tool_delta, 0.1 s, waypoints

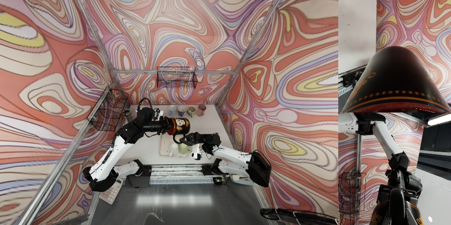R 78 522 222, -90 -37 -24, 41 -90 -13, 16. L 25 487 301, 88 39 29, 37 -92 11, 50. Camera 903, 0 77 63, 100 -1 0

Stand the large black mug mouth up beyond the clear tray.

R498499501500501500485 L497501476500500500501
